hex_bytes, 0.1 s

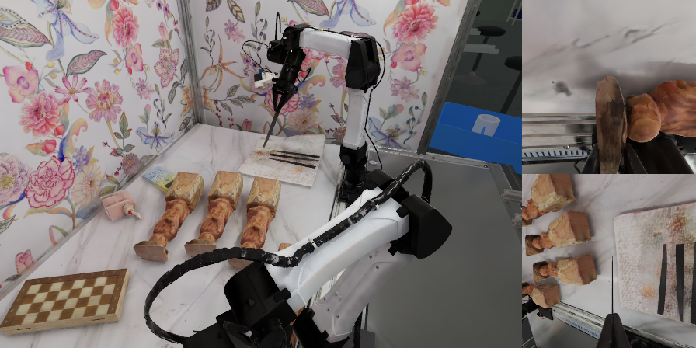R 49 437 974, -34 87 -36, 38 47 79, 2. L 10 592 219, 10 99 4, 26 -7 96, 22. Camera 675, -1 59 80, 100 1 0

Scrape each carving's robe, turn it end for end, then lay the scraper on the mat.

800800800800800800FFF85380E7DC856831840FFF
